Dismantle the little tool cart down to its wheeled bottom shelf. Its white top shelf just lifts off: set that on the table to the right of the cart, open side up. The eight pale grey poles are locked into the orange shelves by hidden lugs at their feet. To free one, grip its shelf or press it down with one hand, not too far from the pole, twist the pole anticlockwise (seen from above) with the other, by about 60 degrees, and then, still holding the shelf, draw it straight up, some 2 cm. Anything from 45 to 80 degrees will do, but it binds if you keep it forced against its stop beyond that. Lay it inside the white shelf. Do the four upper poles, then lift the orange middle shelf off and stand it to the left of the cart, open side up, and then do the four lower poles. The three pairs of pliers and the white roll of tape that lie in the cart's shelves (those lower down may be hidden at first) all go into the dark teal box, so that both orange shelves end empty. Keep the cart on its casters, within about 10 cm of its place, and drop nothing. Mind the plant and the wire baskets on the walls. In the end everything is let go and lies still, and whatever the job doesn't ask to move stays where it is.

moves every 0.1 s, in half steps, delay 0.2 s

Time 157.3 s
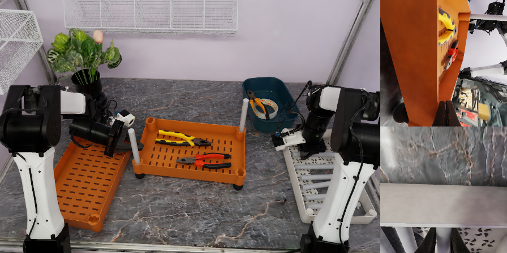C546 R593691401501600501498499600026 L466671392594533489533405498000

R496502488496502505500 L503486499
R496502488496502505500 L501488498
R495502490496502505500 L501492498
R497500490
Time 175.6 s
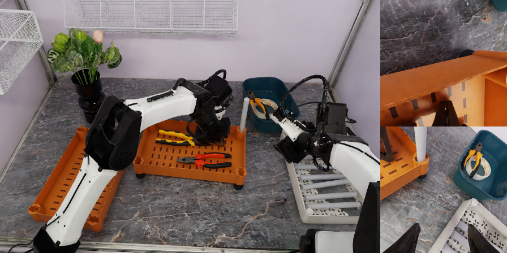C546 R567664395472562573581474553059 L527682404540591511590464476000

R445382554572558562500 L494520498498500506500
R443368553576554564500 L494522498498500506500
R438360560573544561500 L494522498498500506500
R436356561570536562500 L494520498498500506500
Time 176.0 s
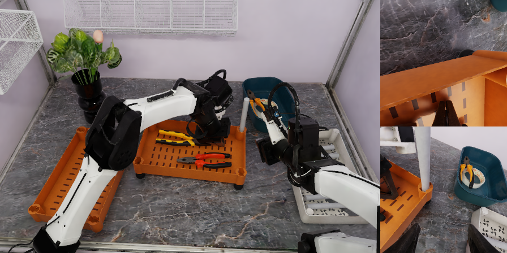C546 R554662398480544587594484530059 L527682404540591511590464476000

R451368567560524551500 L494522498498500506500
R460372575552514542500 L494520498498500506500
R476380574545508533500 L494522498498500506500
R483398566538504523500 L494522498498500506500
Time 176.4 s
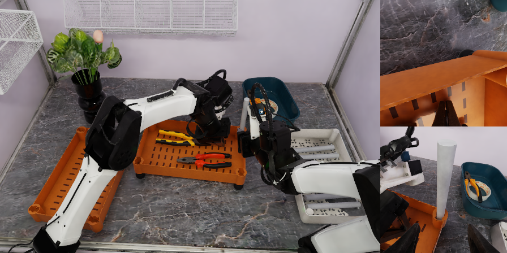C546 R544660406485531594598493518059 L527682404540591511590464476000

R490414548533504519500 L494522498498500506500
R493424536528502517500 L494522498498500506500
R491422524530500518500 L494522498496500505500
R490416520530500518500 L494522498496500505500
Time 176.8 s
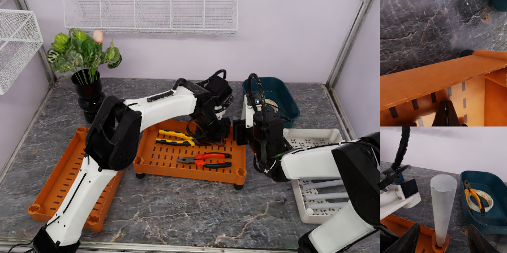C546 R543660413486529595599494516059 L527682404540591511590464475000

R490414515531500519500 L494520498498500506500
R490414515531500519500 L494520498498500506500
R490414515531500519500 L494522498498500506500
R490414515531500519500 L494522498498500506500
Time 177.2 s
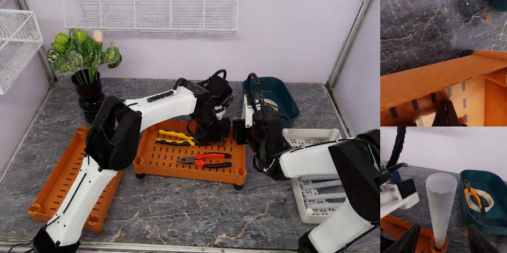C546 R543660413487529595599494516059 L527682404539591511590464475000

R490420513528500517500 L494522498496500505500
R492430510525500514500 L494520498496500505500
R496446505520500510500 L494522498496500505500
R499458502516500508500 L494520498
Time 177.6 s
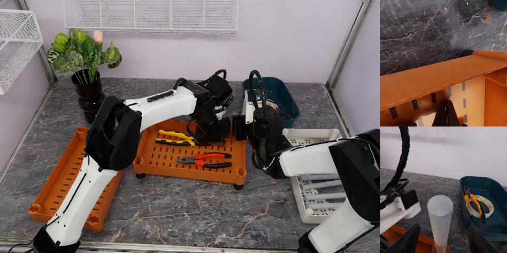C546 R542654415486521597599498515059 L527682404539591511590464475000

R500470500510500506500 L494520498
R500484500506500502500 L494520498
L494520498
R501504498 L494522498
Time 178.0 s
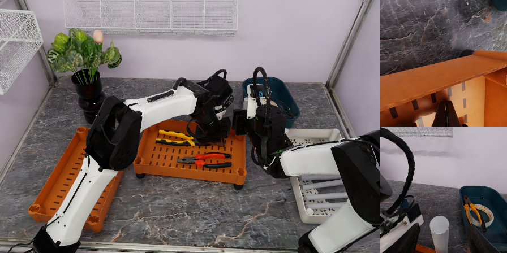C546 R542649416485515598599500515059 L527682404539591510590464475000

R501506498 L494520498
R501506498 L494522498
R501506498 L494520498
R501506498 L494522498
R501506498 L494520498
R500506500 L494520498
R500506500 L494522498
R500506500 L494522498
R500506500498500499460 L494522498
R501506498498500499460 L494520498
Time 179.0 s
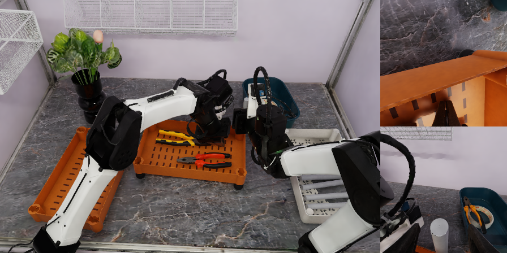C546 R542649416485515598599500515059 L527682404539591510590464475000

R500504500498500499460 L494520498
R500506500498500499479 L494520498
R501506498498500499486 L494522498
R501504498498500499486 L494522498
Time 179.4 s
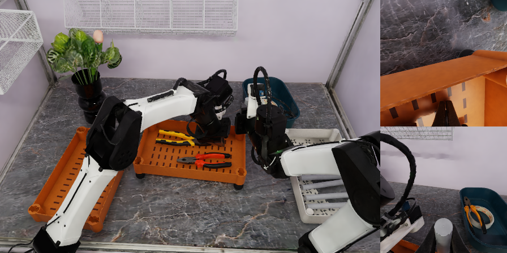C546 R542649416485515598599500515015 L527682404539591510590464475000

R500504500498500499486 L494522498
R481506493499470497490 L494522498
R463506486498440495490 L494520498
R459502480499418497490 L494522498
R456500474499406497490 L494522498
R460500470501402498490 L494522498
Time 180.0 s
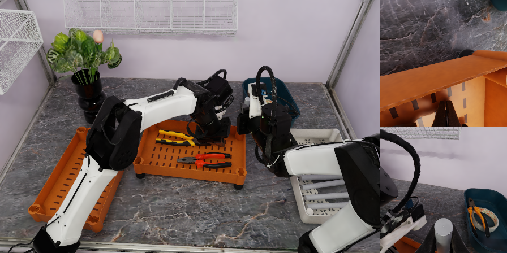C546 R541649416465516592593500536014 L527682404539591510590464475000

R464502467501402498490 L494520498
R465504467500402500490 L492520499498498506500
R472504468499402502490 L492520499
R477504470499410502490 L492520499498498506500
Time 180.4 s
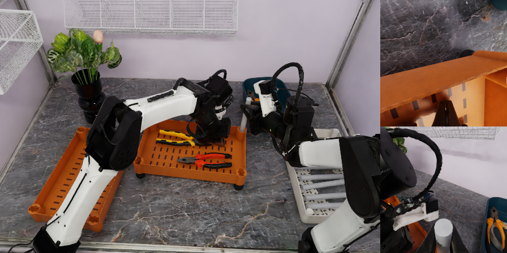C546 R541649415435516574575501566014 L527682404540591510590464475000

R482504469499416504490 L492520499498498506500
R486502482501434503490 L477548487490498513500
R488502493501450503490 L463574473482498523500
R490502494503468503490 L452594464478498530500
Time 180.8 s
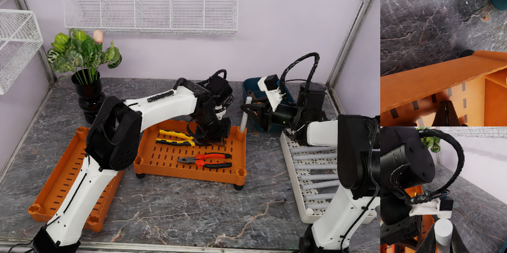C546 R540649415412517545546504589014 L527682404540591510590464475000

R492502493504480501490 L442612456474498535500
R492492493508488501490 L435622451471498540500
R493480495508490501490 L428632447468498543500
R493464497510490502490 L428632447468498543500
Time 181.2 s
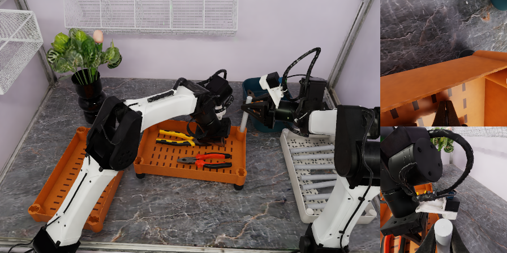C546 R540649414408516536537504593014 L527682404539591510590464475000

R493448497512490502490 L428630447469498542500
R493434495518490503490 L430628449471498540500
R492420493524488505490 L430628447471498540500
R493410491530486505490 L430628447471498540500
